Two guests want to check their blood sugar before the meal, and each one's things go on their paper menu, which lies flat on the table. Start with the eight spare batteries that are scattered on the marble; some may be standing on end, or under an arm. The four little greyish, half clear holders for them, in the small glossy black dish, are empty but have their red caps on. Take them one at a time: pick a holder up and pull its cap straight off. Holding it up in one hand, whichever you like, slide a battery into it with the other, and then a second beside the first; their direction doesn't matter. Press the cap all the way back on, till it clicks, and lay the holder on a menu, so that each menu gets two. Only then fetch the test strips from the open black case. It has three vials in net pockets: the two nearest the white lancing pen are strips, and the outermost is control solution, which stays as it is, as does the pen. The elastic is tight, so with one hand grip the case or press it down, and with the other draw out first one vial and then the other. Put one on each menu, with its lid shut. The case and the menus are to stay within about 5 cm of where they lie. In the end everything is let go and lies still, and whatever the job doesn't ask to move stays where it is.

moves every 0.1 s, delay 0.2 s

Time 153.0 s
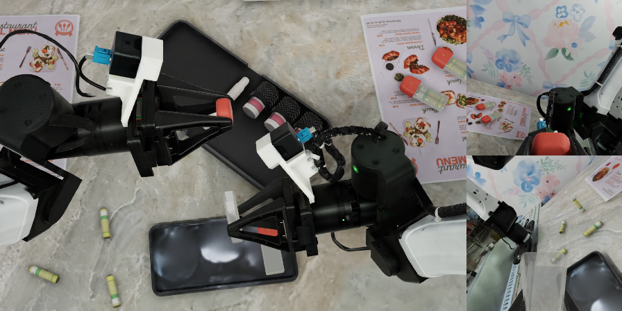C569 R500683299402514487500567574025 L501646318599490507504474404028

R499496503
R500496503
R500497503
R500498502
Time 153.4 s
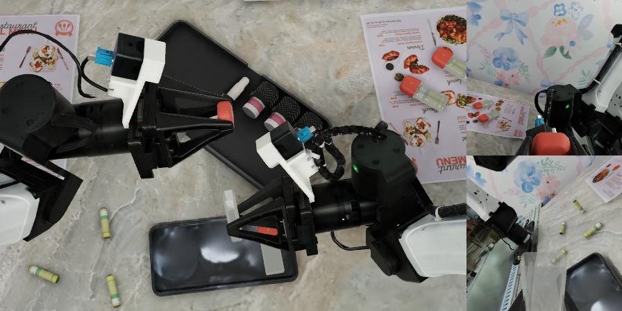C569 R500682299402514488500566575025 L501646318599491506503474404028

hold
hold
hold
hold
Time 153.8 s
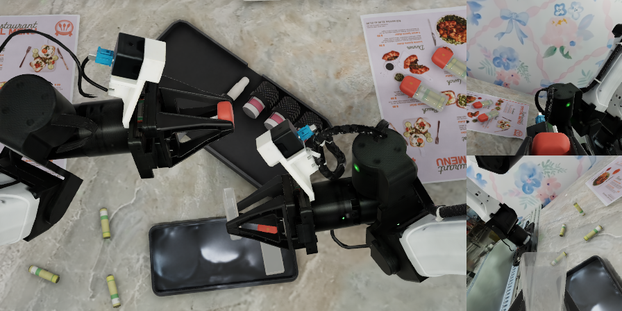C569 R500682299402514488500565576025 L501646318599491506503473404028

hold
R499493505504502502490 L494506501498496504490
R497486510508503504490 L489513502496492507490
R495472520516507508490 L474529504491483517490
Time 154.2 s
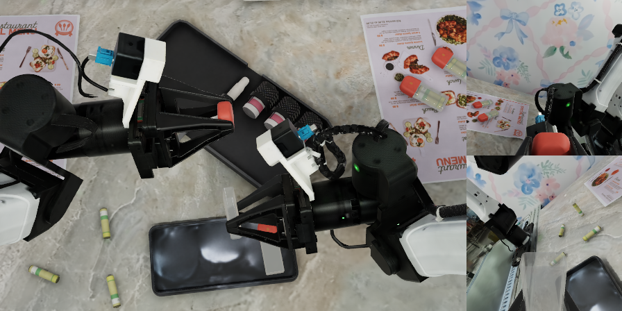C569 R500681300402514489500565576025 L501647318599491506503472404028

R493460528522509511490 L462539508489475526490
R493463526520509510490 L452552512488471537490
R495470520515507509490 L447566514485471545490
R498484511508504505490 L445579511482477554490
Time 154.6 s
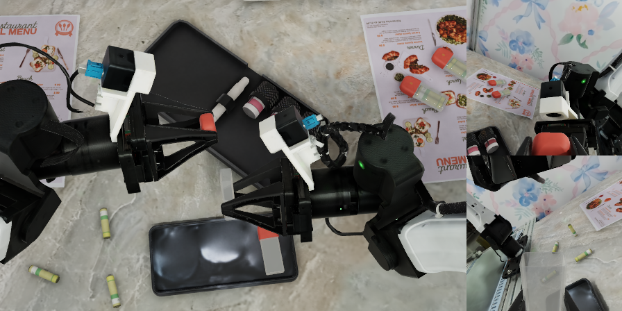C569 R498673306400506497501550587025 L493652318597509524526467409028

R499493505503503503490 L442579509481482558490
R500498503 L440573504482490561490
R500501502 L438572499481496562490
R500503502 L437569494479504562490
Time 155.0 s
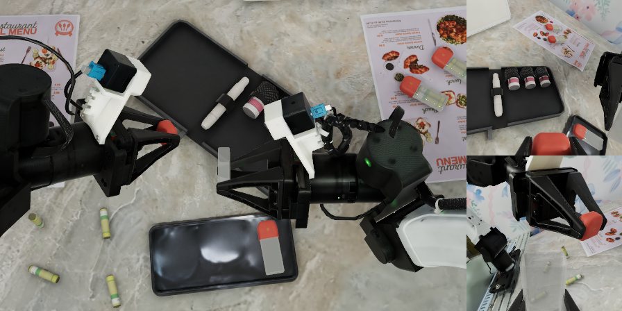C569 R497668308400501500501541591025 L480671323573557537559474424028

R499503501497500499490 L436563490478509560490
R499504501497500499490 L437554489477516557490
R500504501497500499490 L438548488476520554490
R500504501497500499490 L447543487477521546490
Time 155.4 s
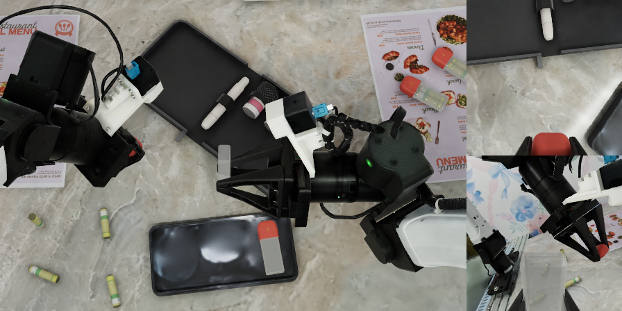C569 R497667309400501501501541591025 L465692325530594517566493425028

R500504501 L454539486479520539490
R499504500 L465531486485515526490
R500503500 L476525489490510517490
R500502501 L484513493495506509490
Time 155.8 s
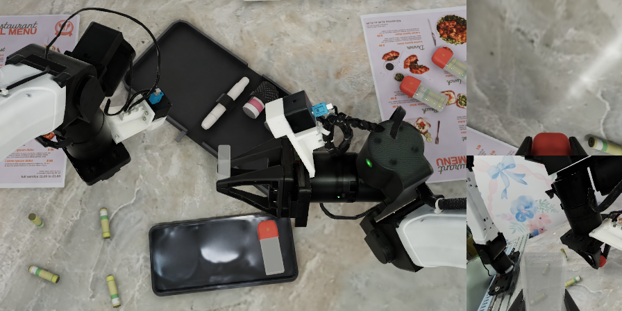C569 R497668309400501501501542591025 L453708324493600494553499415028

R500502500 L489508493497504506490
L492504493497503504490
L493502493497502503490
L494501493496502503514
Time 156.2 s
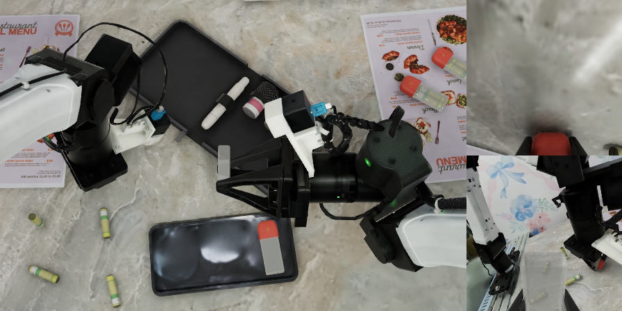C569 R497668309400502501502543590025 L451712324487599493550500413028

L494501492496502503514
L494501492496502503513
L494501492496501503500
L495501492496501502500
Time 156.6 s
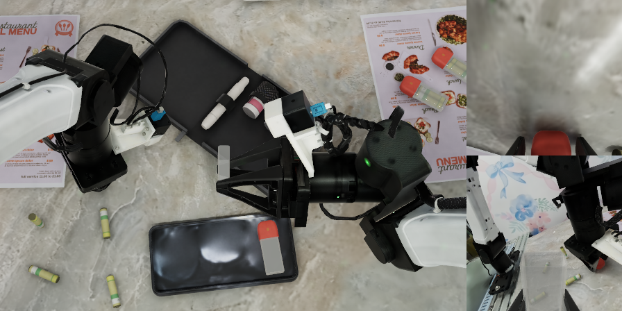C569 R497668309400502501502543590025 L451712324487599494549501413041

L495500492496501502500
L497493494497501501500
L498486496
L496469496497499496500
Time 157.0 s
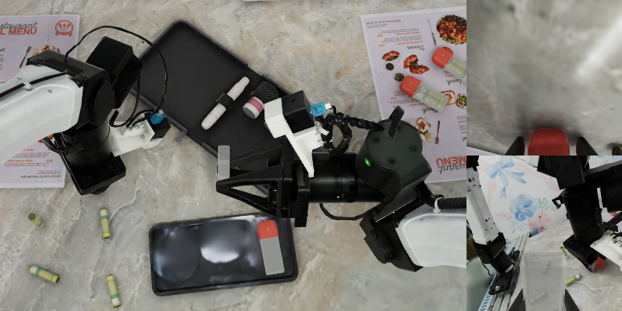C569 R497668309400502501502543590025 L450712323485598491548499412041

L496453497497498492500
L490444491495497478500
L483441483493495466500
L477452474495494455500
